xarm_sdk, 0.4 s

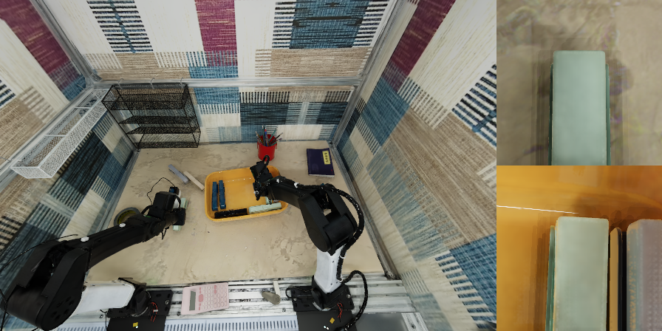R 428 -145 37, 56 -5 -83, 13 -98 15, 34. L 313 232 29, 56 -3 -83, -6 -100 0, 25. Camera -50 -65 794, 63 0 -78, -2 -100 -1
right.set_servo_cartesian([428.2, -144.6, 36.8, 170.0, -33.0, 13.3])
right.set_gripper_position(313)
left.set_servo_cartesian([312.6, 232.2, 29.2, -179.9, -34.0, -3.7])
left.set_gripper_position(225)

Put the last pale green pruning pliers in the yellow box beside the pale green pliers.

right.set_servo_cartesian([430.4, -144.4, 41.0, 169.9, -33.3, 12.9])
right.set_gripper_position(367)
left.set_servo_cartesian([312.9, 232.1, 40.6, -180.0, -34.2, -3.6])
left.set_gripper_position(0)
